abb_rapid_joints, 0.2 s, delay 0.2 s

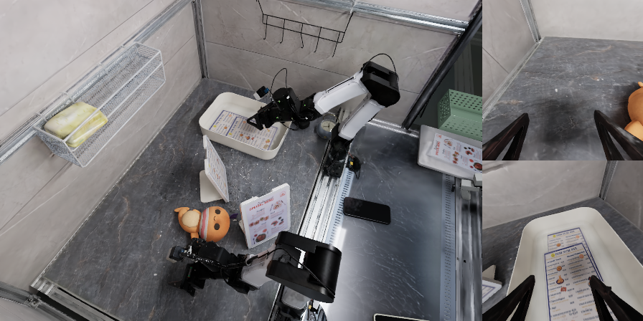R joints 8 73 25 16 11 19, 361 -288 121, 86 -8 -51, -20 -96 -18, 80. L joints 3 85 15 41 -11 -2, 352 351 72, 85 22 -47, 23 -97 -4, 94. Camera 75 510 955, 24 -55 -80, -92 -40 0
T_ROB_R: MoveAbsJ [8.2,72.7,25.5,16.2,11.4,19.3], vmax, fine, tool0;
T_ROB_R: g_MoveTo 80.1;
T_ROB_L: MoveAbsJ [3.2,85.3,15.3,41.3,-10.9,-2.5], vmax, fine, tool0;
T_ROB_L: g_MoveTo 94.0;

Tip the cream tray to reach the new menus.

T_ROB_R: MoveAbsJ [4.7,67.0,38.8,-17.5,11.1,39.2], vmax, fine, tool0;
T_ROB_R: g_MoveTo 66.2;
